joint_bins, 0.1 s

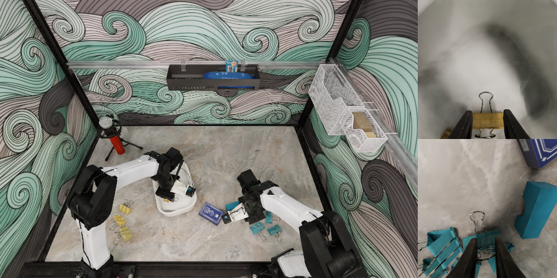R joints 23 79 41 -45 -3 -87, 209 -206 43, 10 9 -99, 92 36 13, 18. L joints -32 111 76 -53 8 77, 292 95 42, -5 -15 -99, -95 32 0, 37. Camera -134 -60 893, 66 0 -75, 0 -100 0

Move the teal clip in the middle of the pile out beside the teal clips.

128 128 128 128 128 128 0 128 128 128 128 128 128 103
